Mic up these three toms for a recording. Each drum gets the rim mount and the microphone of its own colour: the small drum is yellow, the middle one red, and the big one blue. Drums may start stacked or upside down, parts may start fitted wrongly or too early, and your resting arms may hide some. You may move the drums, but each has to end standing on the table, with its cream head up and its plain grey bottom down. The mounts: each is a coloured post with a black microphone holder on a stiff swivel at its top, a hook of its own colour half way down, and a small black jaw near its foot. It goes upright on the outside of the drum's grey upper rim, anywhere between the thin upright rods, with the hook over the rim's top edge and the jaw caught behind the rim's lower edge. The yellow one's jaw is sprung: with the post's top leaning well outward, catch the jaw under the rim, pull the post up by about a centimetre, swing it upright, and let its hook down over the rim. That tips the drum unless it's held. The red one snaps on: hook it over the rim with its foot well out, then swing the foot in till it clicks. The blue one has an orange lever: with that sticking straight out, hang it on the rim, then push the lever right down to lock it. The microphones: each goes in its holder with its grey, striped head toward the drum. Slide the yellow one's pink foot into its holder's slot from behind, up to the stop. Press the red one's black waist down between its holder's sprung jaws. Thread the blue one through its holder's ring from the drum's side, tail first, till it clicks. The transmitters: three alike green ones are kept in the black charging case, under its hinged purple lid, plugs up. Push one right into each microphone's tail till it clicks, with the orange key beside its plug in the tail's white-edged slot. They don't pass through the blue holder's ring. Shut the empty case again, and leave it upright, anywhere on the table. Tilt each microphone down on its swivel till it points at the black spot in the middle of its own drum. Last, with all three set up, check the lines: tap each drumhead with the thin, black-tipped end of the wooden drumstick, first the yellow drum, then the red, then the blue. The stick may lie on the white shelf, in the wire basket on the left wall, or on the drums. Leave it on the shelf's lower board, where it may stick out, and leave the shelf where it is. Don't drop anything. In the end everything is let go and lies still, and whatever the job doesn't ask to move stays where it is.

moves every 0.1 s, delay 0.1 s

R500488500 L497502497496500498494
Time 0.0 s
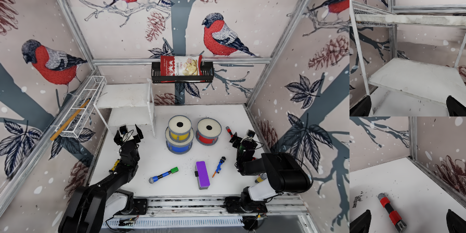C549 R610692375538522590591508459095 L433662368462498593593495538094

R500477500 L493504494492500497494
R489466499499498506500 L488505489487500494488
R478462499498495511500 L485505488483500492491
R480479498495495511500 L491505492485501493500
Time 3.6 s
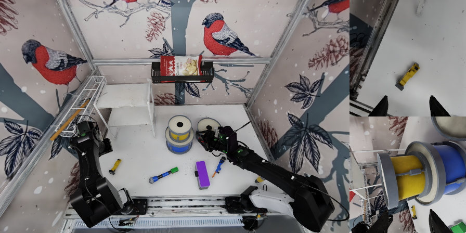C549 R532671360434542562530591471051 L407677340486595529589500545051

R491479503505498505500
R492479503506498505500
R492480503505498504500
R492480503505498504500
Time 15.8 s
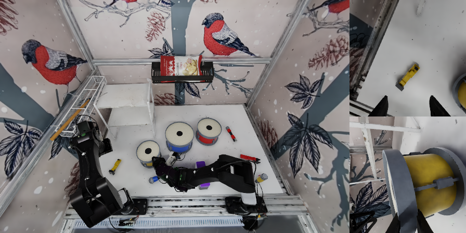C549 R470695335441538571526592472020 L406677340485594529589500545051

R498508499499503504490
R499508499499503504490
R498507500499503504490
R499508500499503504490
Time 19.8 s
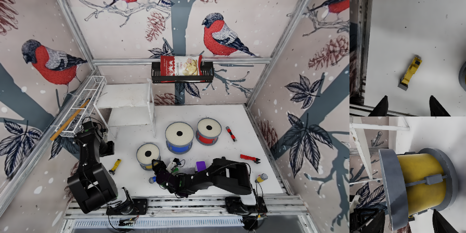C549 R473700329442538573524593471060 L408689339494599512598503519051

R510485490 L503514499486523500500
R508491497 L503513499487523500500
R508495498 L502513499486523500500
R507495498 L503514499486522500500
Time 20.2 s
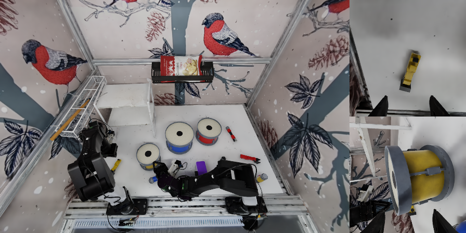C549 R474697327442536573522593471060 L409695340497600499600503497051

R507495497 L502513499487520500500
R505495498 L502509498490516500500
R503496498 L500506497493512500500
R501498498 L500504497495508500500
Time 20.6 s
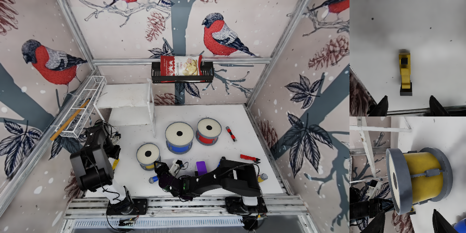C549 R475696327442537573522593471060 L410700340496599490598502482051

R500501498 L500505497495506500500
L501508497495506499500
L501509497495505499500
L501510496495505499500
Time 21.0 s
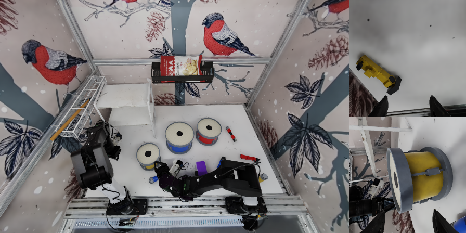C549 R475696327442537573522593471060 L409702340495599488597502476051

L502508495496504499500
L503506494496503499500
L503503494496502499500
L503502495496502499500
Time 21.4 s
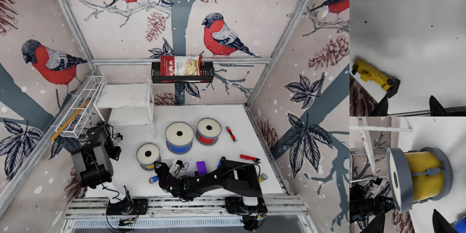C549 R475696327442537573522593471060 L409703340495599488597502474051

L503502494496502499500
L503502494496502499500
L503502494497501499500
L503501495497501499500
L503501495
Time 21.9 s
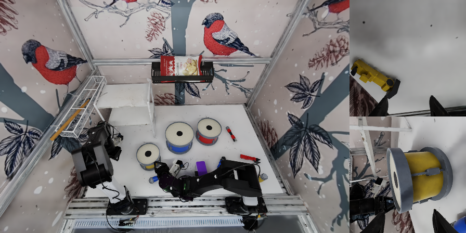C549 R475696327442537573522593471060 L409704340494599486596502473051

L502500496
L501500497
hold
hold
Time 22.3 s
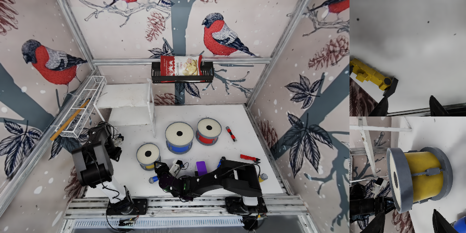C549 R475696327442537573522593471060 L410704339495599484596501472051

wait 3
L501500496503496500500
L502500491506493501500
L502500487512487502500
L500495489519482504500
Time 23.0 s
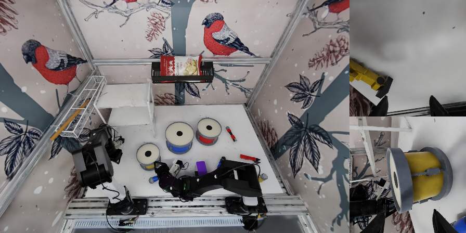C549 R475696327442537573522593471060 L412706334496598483597499475051

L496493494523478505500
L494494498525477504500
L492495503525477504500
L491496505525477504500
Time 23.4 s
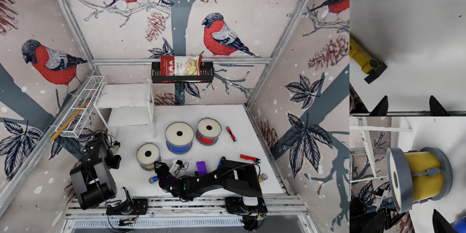C549 R475696327442537573522593471060 L412706326493600499600507496051

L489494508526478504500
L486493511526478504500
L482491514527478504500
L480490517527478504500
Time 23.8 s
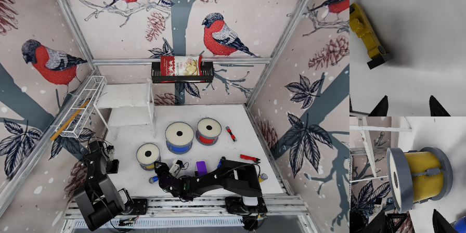C549 R475696327442537573522593471060 L410706323488598514598509518051

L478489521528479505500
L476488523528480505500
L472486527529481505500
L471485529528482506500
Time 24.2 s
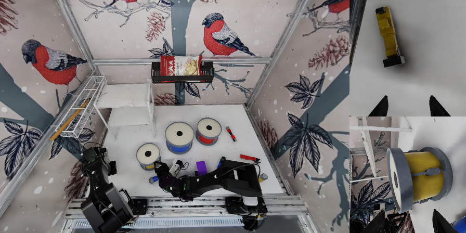C549 R475696327442537573522593471060 L406707324481594529592506540051

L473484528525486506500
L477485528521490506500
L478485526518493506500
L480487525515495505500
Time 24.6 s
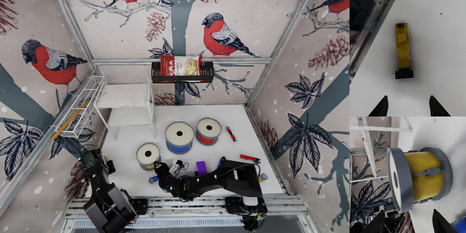C549 R475696327442537573522593471060 L401708327475589538586502551051

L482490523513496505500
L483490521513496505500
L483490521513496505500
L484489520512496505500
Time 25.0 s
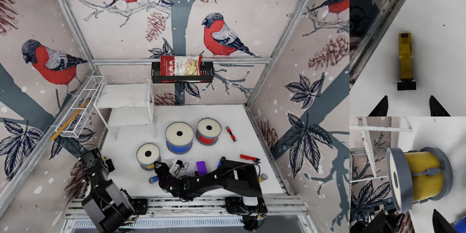C549 R475696327442537573522593471060 L399709329473587541584501554051

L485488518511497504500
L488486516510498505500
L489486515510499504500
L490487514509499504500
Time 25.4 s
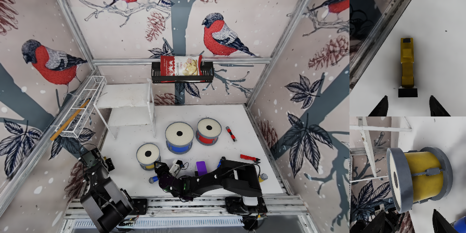C549 R475696327442537573522593471060 L398709331472586542583500555051

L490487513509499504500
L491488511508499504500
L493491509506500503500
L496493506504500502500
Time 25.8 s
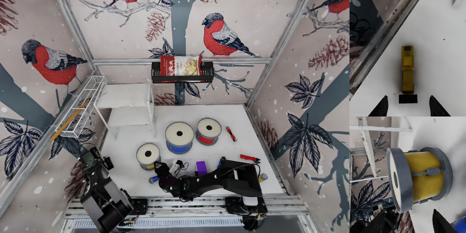C549 R475696327442537573522593471060 L397708333470584546583499556051

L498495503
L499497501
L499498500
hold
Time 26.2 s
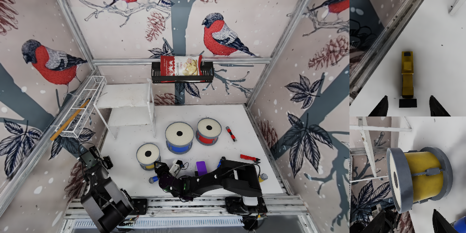C549 R475696327442537573522593471060 L396706334469582548583499556051

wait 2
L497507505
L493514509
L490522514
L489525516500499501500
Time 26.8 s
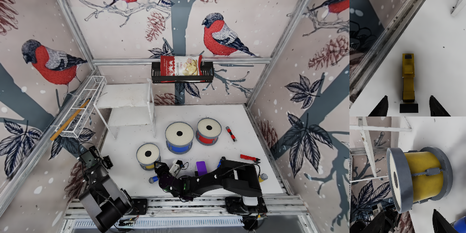C549 R475696327442537573522593471060 L394710335470583548583498556051

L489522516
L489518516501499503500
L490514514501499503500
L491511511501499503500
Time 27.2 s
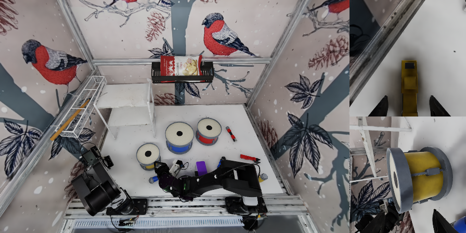C549 R475696327442537573522593471060 L392717339470583547583497556051

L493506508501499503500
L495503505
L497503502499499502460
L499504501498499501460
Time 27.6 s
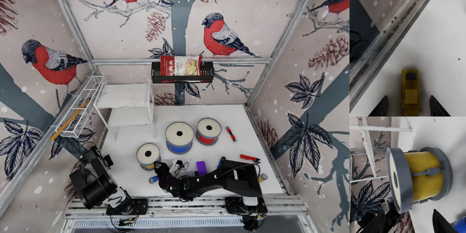C549 R475696327442537573522593471060 L390717341468581549582498557032

L500505500498499500469
L501505499498500500480
L501505499498500500480
L501505498498500499480
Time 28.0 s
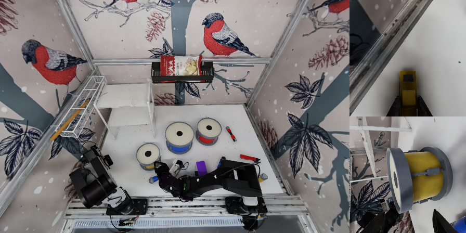C549 R475696327442537573522593471060 L389717342467580549582499557021

L502498497
L502492496
L502486496
L502480496
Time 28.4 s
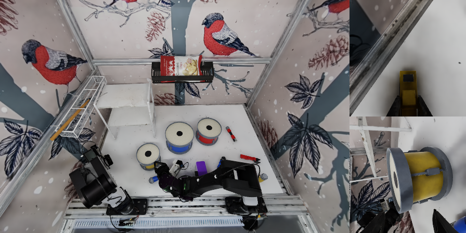C549 R475696327442537573522593471060 L390717341468581548582499557021

L500481499
L498484501
L498489501
L498491501
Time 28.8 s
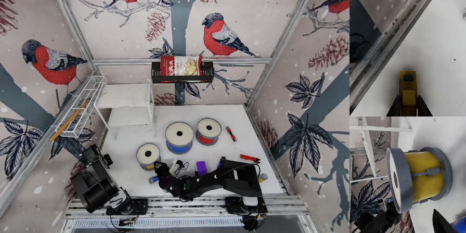C549 R475696327442537573522593471060 L391715341469583547582499557021

L497489502
L496489503
L496489504
L497492503
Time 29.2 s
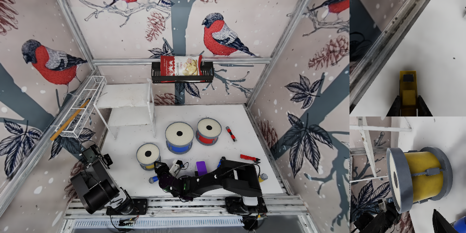C549 R475696327442537573522593471060 L390713341468582547582499557021

L499496501
hold
hold
hold
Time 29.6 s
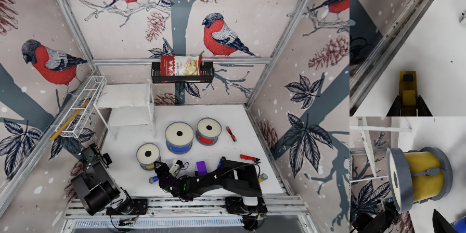C549 R475696327442537573522593471060 L390712341468582548582499557021

hold
L506493503500505501490
L512486506500509501490
L522487510500516500490
L530493514500522499490
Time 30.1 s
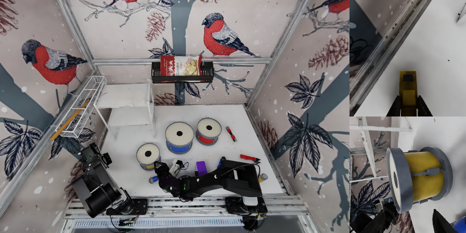C549 R475696327442537573522593471060 L391708342469581550585500553021

L537502513499526498490
L539506512498528498490
L529505508499521498490
L527504508500519499490
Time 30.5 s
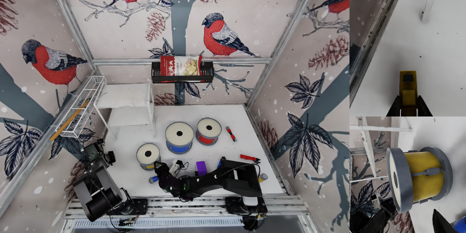C549 R475696327442537573522593471060 L401708347482582555595500531021

L524504507500517499490
L525504508500518498490
L521504505499514498490
L517507504499511498490
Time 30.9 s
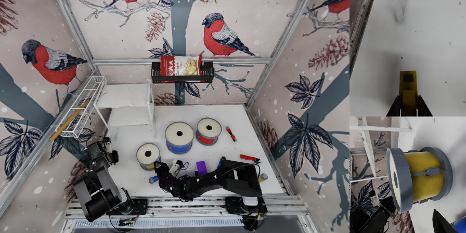C549 R475696327442537573522593471060 L406708349490581557599501516021

L514509503499509498490
L512511503500508498490
L511513503500507497490
L512513503500507498490
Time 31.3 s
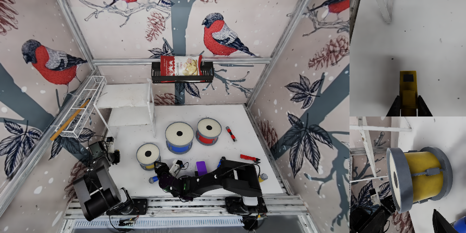C549 R475696327442537573522593471060 L408709350494582557600501510021

L513514503500507498490
L511512502500506498490
L509512499500504497490
L508511497499503497490
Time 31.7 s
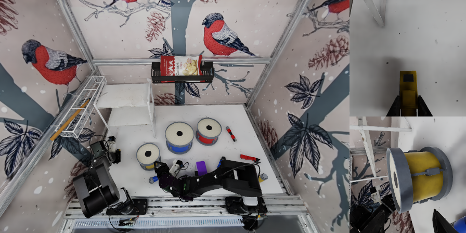C549 R475696327442537573522593471060 L409710351496581558600501506021

L508511497499502497490
L508511496499502497490
L508511496499502497490
L507510497499502497490
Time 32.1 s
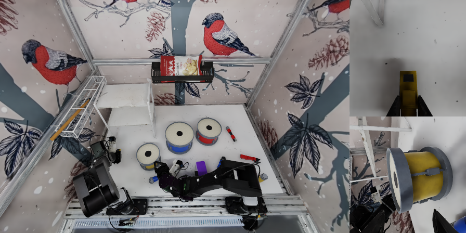C549 R475696327442537573522593471060 L410712351497581558600500505021

L504506499
L502502501
hold
hold
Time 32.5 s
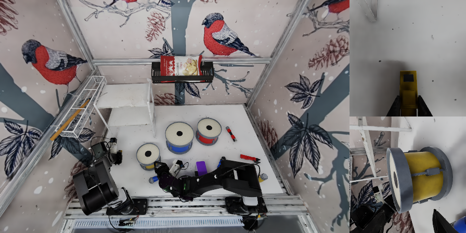C549 R475696327442537573522593471060 L411713351499581558600498504021

hold
hold
L500505499
L500508500
L500510500
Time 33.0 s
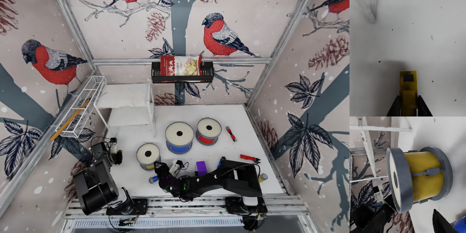C549 R475696327442537573522593471060 L411714350500582558600498503021

L499509501500501500490
L498505502
L498505503
L498505502
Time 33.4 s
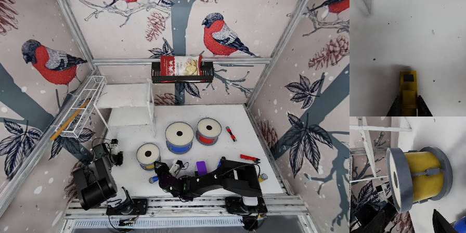C549 R475696327442537573522593471060 L412717351500582557600498502021

L498505501
L499504500
L499504498
L499504497
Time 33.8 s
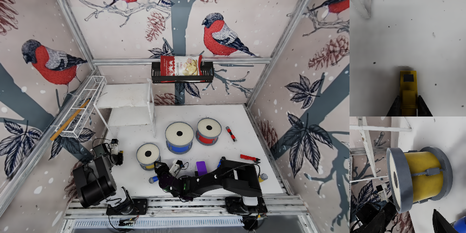C549 R475696327442537573522593471060 L411717352500581559600498502021

L499504497
L500504497
L500504496
L500504496
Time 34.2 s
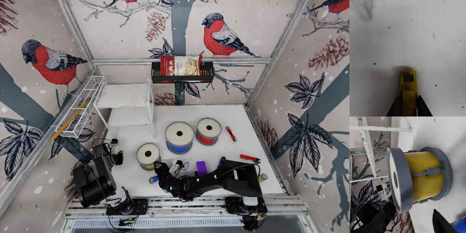C549 R475696327442537573522593471060 L411717352500581559600499502021

L500504496
L500504496
L500503496
L501503496
L501503497
L501503497
L500503496
L500503497
L500503497
L501503497
L501503497498499500532
L501503497498499500532
L500502497499499500526
L498495504
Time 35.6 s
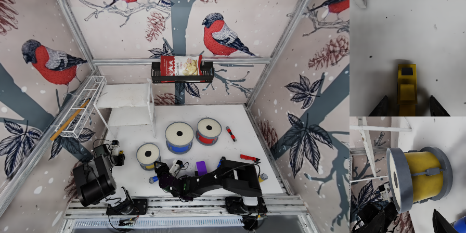C549 R475696327442537573522593471060 L412719350500583556600498502051

L498495504
L499495504
L498495504
L498495504
L498495504
L499487498
L498480492
L499470489497501500500
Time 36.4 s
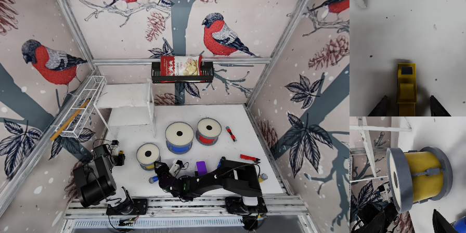C549 R475696327442537573522593471060 L412717349499582557600499503052

L499466486491501500500
L501470493484502499500
L500474498479502500500
L502482499475502499500
